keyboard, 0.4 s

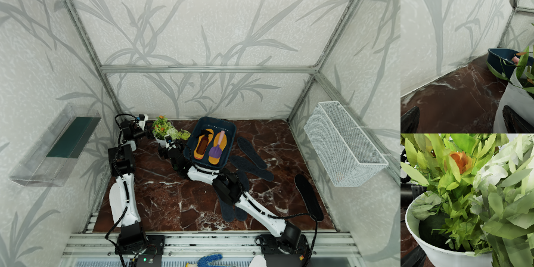R -188 817 617, -40 9 91, 91 -2 40, 94. L -274 821 745, 82 8 57, 57 -22 -79, 93. Camera 889, 0 77 64, 100 0 0

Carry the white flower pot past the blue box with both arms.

R> d2 r26 w2 j1 L> r27 k1 q1
